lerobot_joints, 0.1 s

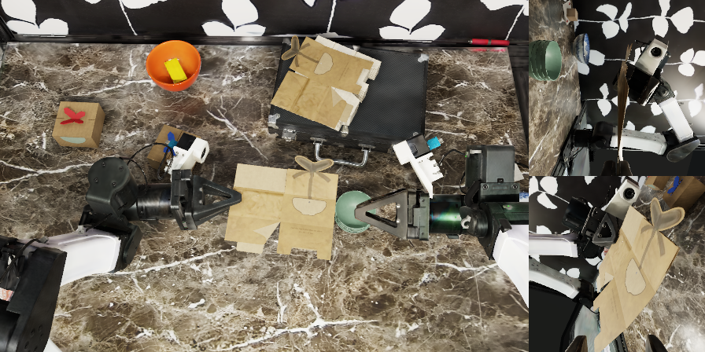R joints 0 79 47 -29 -79 3, 264 -136 203, 10 98 -18, 43 -21 -88, 38. L joints -14 101 35 62 73 -87, 298 63 172, 4 -100 0, 2 0 100, 2. Camera -1 -3 939, 40 2 -92, 1 -100 -2
{"right_j1.pos": 0.3, "right_j2.pos": 79.0, "right_j3.pos": 47.2, "right_j4.pos": -28.8, "right_j5.pos": -78.5, "right_j6.pos": 3.1, "right_grip.pos": 41, "left_j1.pos": -14.3, "left_j2.pos": 101.1, "left_j3.pos": 35.3, "left_j4.pos": 62.0, "left_j5.pos": 73.0, "left_j6.pos": -87.0, "left_grip.pos": 3}

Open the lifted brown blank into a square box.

{"right_j1.pos": 0.6, "right_j2.pos": 79.4, "right_j3.pos": 40.4, "right_j4.pos": -7.8, "right_j5.pos": -81.0, "right_j6.pos": 25.1, "right_grip.pos": 39, "left_j1.pos": -14.3, "left_j2.pos": 101.1, "left_j3.pos": 35.3, "left_j4.pos": 62.0, "left_j5.pos": 73.0, "left_j6.pos": -87.0, "left_grip.pos": 0}
